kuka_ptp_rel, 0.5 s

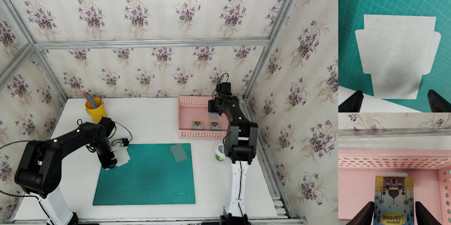R joints -6 137 116 -35 -1 -1, 596 -346 73, 57 -2 -82, -5 -100 -1, 56. L joints -16 106 69 -53 0 46, 310 215 31, 0 -1 -100, -88 -48 1, 86. Camera -115 -77 881, 64 0 -76, -1 -100 0

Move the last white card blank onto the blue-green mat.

R: PTP_REL {A1 -0.22, A2 1.16, A3 -0.79, A4 1.93, A5 -0.71, A6 -0.24}
R: GRIP(52.3)
L: PTP_REL {A1 -0.03, A2 0.72, A3 -0.18, A4 0.90, A5 0.00, A6 -0.03}
L: GRIP(86.7)
